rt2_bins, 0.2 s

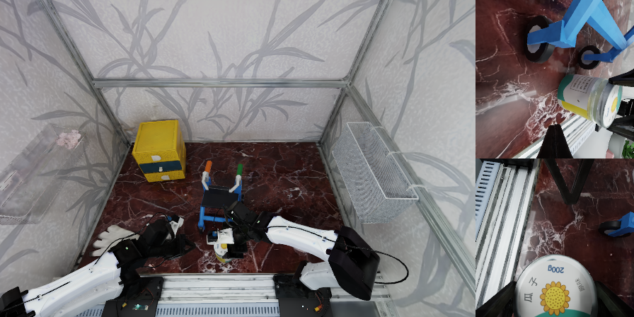R 125 -20 97, -8 59 -80, 99 16 2, 81. L 127 103 79, 24 -68 -70, 4 -71 70, 0. Camera -119 -61 903, 63 -1 -77, -1 -100 1

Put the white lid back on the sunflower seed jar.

0 128 126 124 137 130 127 46 128 128 128 128 128 128 255
